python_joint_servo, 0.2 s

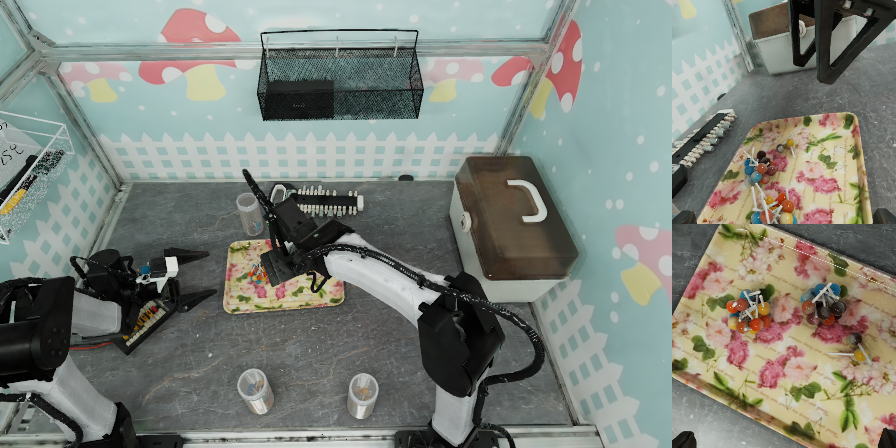R joints 45 103 85 -40 5 14, 339 7 163, 45 31 -84, 49 -87 -6, 83. L joints 8 100 29 57 80 30, 323 187 143, 31 -95 -5, -92 -29 -27, 83. Camera -123 -80 864, 63 -2 -78, -2 -100 1
right.servo_j([0.791, 1.794, 1.492, -0.696, 0.089, 0.250])
right.gripper.move(0.083)
left.servo_j([0.146, 1.754, 0.502, 0.994, 1.402, 0.527])
left.gripper.move(0.083)

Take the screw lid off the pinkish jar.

right.servo_j([0.823, 1.685, 1.429, -0.860, 0.116, 0.341])
right.gripper.move(0.082)
left.gripper.move(0.084)
